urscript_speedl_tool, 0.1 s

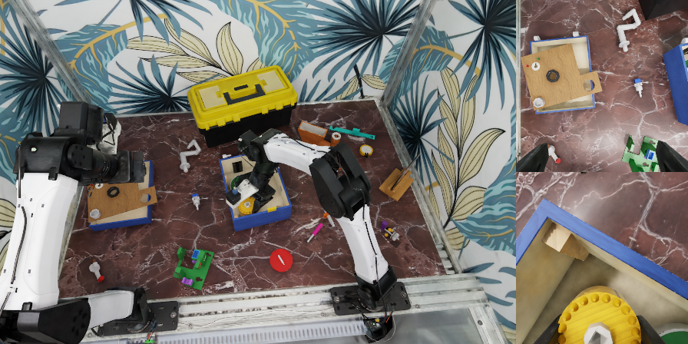R -43 836 426, -35 87 -36, -70 1 71, 60. L -323 584 387, -3 89 46, 100 -1 7, 94. Camera 882, -1 84 55, 100 1 0

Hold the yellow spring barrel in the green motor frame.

speedl(in_tool([0.013, 0.092, -0.122, -0.50, -0.51, 0.23]), a=5) # right
rq_move(205) # right
speedl(in_tool([0.000, 0.000, 0.000, 0.00, 0.00, 0.00]), a=5) # left
rq_move(0) # left
